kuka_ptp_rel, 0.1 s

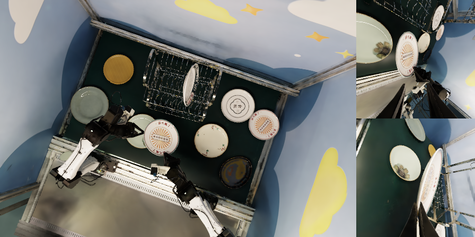R joints 59 55 33 -13 4 -54, 176 -43 170, 49 65 -58, 73 6 68, 5. L joints -18 79 85 -72 40 -49, 241 112 291, 11 -70 -70, 32 -64 69, 42. Camera 292 -72 1457, 7 3 -100, 34 -94 0

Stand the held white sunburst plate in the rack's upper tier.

R: GRIP(0.0)
L: PTP_REL {A1 0.02, A2 -0.18, A3 -0.20, A4 0.21, A5 -0.03, A6 0.07}
L: GRIP(42.2)
